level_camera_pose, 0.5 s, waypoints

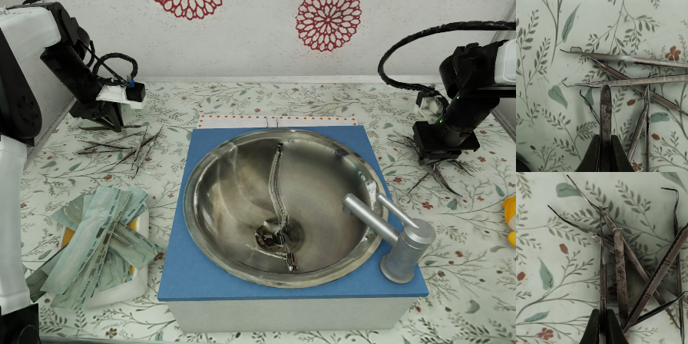R 342 460 477, 0 97 25, 100 -1 3, 7. L -332 439 581, 24 97 8, -7 10 -99, 9. Camera 486, -1 72 70, 100 2 0
R585615369500597525600499503007 L417610395524597508493510401009

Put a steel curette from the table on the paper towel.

R585606368500597524600500502000 L427599395529595508518503402000
